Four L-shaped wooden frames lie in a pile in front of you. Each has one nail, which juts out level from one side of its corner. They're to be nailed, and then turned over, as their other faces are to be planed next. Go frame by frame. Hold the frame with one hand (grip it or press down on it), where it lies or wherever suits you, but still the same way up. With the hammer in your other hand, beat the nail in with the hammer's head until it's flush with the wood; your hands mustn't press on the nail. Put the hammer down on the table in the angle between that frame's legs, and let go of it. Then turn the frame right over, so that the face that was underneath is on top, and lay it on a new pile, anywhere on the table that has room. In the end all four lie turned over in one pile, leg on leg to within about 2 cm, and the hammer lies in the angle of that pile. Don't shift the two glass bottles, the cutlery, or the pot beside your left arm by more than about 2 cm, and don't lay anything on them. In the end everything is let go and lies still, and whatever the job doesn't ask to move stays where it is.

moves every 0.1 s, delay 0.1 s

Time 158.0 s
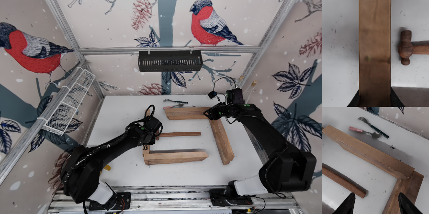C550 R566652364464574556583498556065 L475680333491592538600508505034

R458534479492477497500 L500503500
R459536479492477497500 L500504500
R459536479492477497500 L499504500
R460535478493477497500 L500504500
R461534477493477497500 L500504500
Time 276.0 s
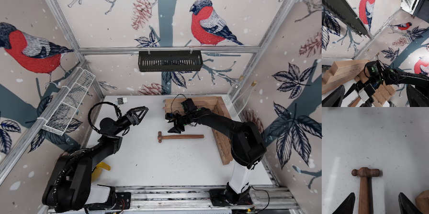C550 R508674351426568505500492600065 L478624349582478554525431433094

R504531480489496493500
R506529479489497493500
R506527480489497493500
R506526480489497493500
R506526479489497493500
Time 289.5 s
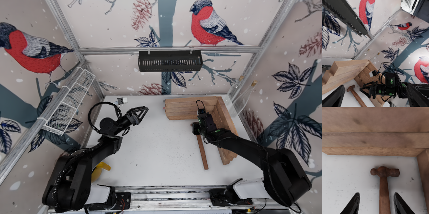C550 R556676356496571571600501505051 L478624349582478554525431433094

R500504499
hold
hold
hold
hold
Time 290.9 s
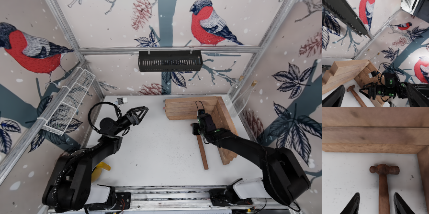C550 R556677355497572569600500505051 L478624349582478554525431433094

done
